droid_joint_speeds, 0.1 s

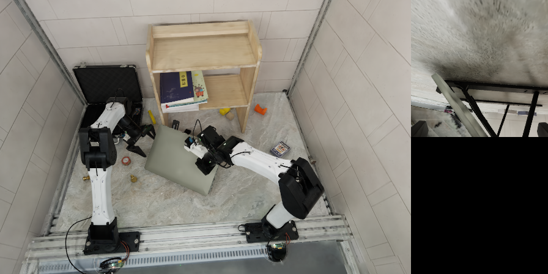R joints 41 86 61 -38 -12 -7, 250 -42 122, 20 45 -87, -79 60 13, 0. L joints -4 138 119 -90 34 -62, 385 180 72, -33 -53 -78, 88 -47 -6, 93. Camera -182 -38 956, 56 -4 -83, -7 -100 0

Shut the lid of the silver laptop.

[0.00, 0.12, 0.06, -0.01, 0.05, -0.07, 1.00, 0.00, 0.00, 0.00, 0.00, 0.00, 0.00, 0.00]
